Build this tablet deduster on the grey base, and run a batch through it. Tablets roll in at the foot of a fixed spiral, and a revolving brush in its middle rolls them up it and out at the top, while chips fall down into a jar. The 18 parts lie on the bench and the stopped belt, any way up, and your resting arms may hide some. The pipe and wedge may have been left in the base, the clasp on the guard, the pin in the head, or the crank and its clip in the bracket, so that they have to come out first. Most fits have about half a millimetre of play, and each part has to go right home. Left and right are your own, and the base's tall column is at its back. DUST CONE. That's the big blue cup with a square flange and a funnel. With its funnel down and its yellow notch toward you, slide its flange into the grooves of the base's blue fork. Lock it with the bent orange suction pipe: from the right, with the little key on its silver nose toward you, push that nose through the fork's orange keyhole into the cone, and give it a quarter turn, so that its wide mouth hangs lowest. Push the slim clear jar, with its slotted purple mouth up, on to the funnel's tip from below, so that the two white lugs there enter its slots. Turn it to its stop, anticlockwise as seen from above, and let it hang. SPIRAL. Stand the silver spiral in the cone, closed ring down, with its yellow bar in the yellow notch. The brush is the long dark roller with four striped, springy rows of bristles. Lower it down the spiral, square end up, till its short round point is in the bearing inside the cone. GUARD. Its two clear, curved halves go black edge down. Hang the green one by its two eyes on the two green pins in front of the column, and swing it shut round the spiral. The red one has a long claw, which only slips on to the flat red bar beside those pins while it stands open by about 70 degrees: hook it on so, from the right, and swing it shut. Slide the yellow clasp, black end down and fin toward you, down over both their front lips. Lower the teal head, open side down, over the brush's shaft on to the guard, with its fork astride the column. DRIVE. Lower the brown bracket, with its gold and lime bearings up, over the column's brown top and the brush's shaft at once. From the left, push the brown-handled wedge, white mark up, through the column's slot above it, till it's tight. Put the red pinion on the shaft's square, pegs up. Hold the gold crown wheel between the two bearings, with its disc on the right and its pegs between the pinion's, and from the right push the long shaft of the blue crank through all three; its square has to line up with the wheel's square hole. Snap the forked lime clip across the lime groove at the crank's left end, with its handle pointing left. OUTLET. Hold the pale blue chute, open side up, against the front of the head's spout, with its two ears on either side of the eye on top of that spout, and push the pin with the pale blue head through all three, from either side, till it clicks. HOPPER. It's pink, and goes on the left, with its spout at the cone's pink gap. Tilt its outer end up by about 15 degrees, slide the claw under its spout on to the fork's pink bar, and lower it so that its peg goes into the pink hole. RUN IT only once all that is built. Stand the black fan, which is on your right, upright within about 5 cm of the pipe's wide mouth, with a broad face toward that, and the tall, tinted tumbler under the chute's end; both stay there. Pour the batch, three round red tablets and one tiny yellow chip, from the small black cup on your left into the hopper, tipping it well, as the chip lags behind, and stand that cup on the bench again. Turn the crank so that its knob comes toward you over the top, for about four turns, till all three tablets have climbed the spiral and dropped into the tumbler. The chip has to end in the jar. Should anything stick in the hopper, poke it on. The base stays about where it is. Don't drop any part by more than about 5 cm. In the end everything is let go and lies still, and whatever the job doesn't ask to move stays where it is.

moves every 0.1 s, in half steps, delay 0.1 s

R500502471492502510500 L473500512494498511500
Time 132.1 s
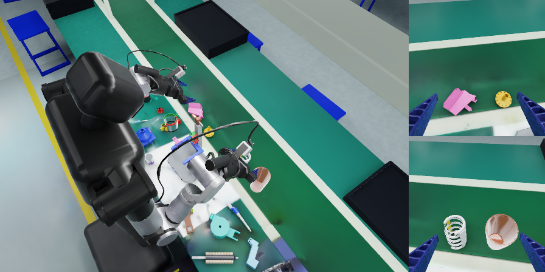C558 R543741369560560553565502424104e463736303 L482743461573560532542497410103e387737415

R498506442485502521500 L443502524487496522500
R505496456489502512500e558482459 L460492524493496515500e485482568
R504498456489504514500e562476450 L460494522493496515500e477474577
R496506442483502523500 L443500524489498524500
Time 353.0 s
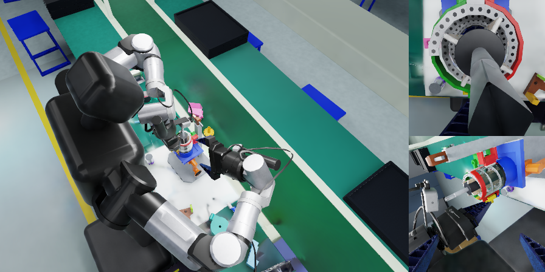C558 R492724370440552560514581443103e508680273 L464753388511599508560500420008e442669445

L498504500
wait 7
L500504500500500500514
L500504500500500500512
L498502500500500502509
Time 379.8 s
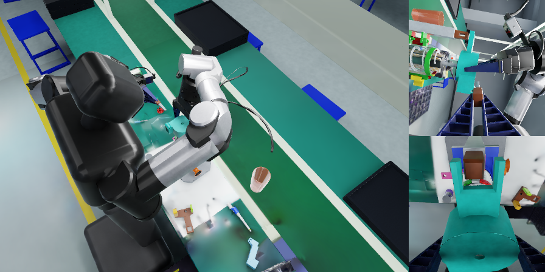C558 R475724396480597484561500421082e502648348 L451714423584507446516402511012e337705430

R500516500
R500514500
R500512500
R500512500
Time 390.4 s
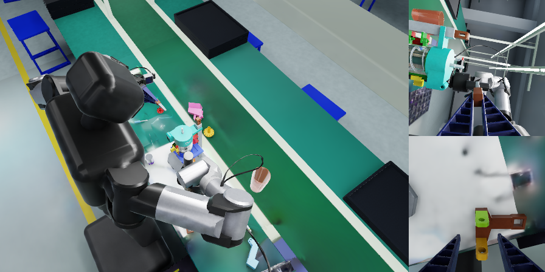C558 R485782339500600501526501403049e516674293 L451714423584507446516402511012e337705430

R493528494
R495526495e493534494
R499522496e494532490
R498518498
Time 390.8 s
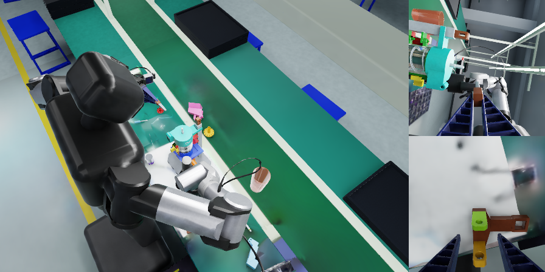C558 R484788338499600500526501403049e516679293 L451714423584507446516402511012e337705430

R500512500
R498510500498500498500
R498512498
R498512498e495518493
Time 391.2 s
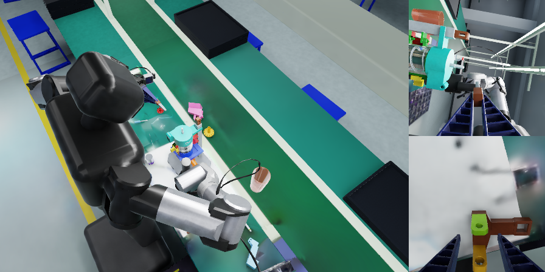C558 R484790338500600500526500403049e515682292 L451714423584507446516402511012e337705430

R498512498e494518489
R498508500
R500502500
hold
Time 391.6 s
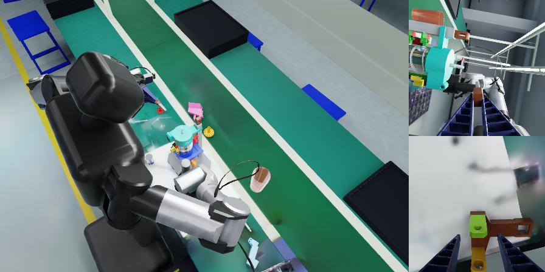C558 R484791337500600500526500403049e514684292 L451714423584507446516402511012e337705430

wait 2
R500516500
R500528500
R497530497
R498526498
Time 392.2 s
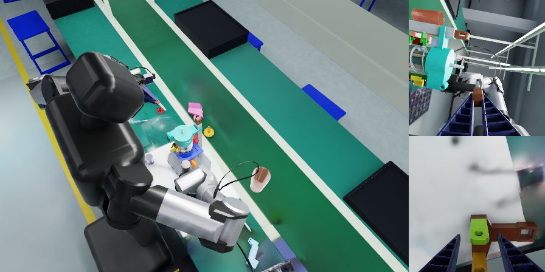C558 R484795338501600500526500403049e514686293 L451714423584507446516402511012e337705430

R497520497
R498516500
R498514500
R498512500e493514492
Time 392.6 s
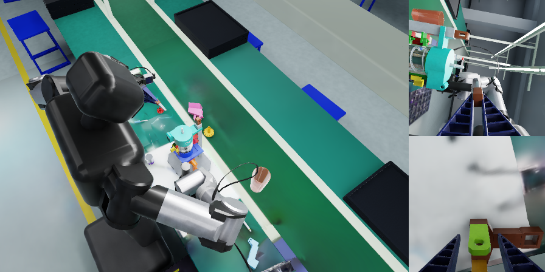C558 R484799338500600500526500403049e513689293 L451714423584507446516402511012e337705430

R498512498e494514490
R498512500
R500510500
R500506502502502500461
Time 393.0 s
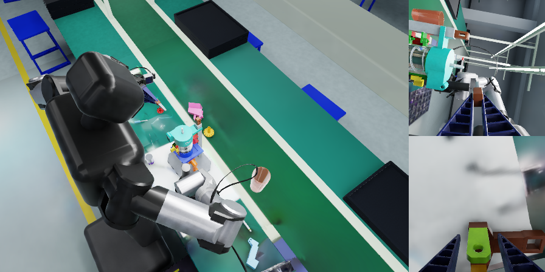C558 R483801337500600500526500403049e513691293 L451714423584507446516402511012e337705430

R500502500500502500461
R500500498500502500475
R500500498500500500486
R500500500500500500486
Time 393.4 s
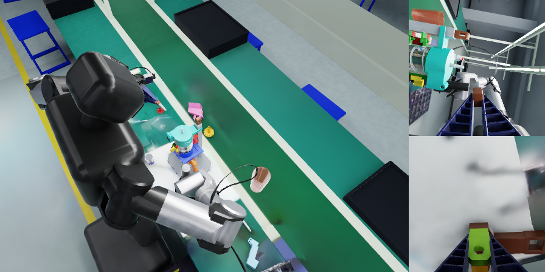C558 R483801337500600500525500403024e513690292 L451714423584507446516402511012e339704433

R500500500500500500486
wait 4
R500478500 L517492508508512502490
R500456500 L535486516514522503490
R500436508500496500490 L543482520518524504490
R499428514500492500490 L537486516515524505490
R501442515502492498490 L528490514512518503490
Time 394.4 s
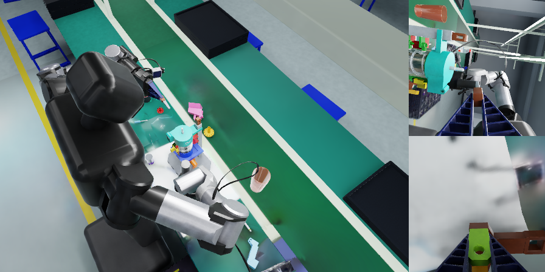C558 R483790338500600499528499404024e514685292 L458711426574516434520402498012e349702446

R501448525502482498490 L529490517512518503490
R499442534500472498490 L535488516513522505490
R503454535503478497490 L530488515510516502490
R501456533501478496490 L528488514510516502490
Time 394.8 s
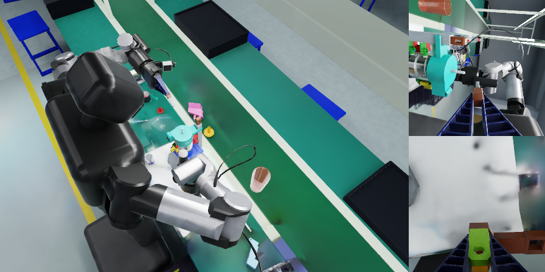C558 R484780343502600500541500409024e516679296 L464709428564523427520403488012e362698457

R499446534499472496490 L533488516513520505490
R500454537503476497490 L529486517512516503490
R499456533500476498490 L529488517512516503490
R499446534498470498490 L535490518515520505490
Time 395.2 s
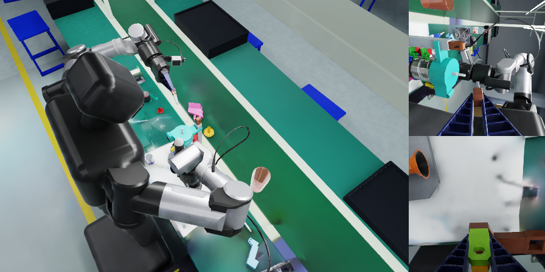C558 R483771348503600499556497417024e518674302 L469707431553531421521405477012e375694463

R503456535503478497490 L530486513510516502490
R501456533503478497490 L530486515510516502490
R497446534498470498490 L535488518514522503490
R499456533500478498490 L532484513510516500490
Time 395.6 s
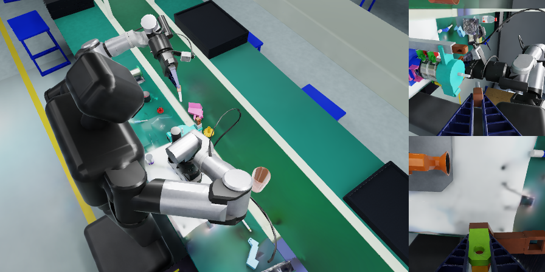C558 R483761355505600500571496430024e518669309 L475705434540539418518408465012e389691466

R499458531503478497490 L515492505
R497446532500470498490
R497460530500478498490
R497460530500478498490 Le495484505
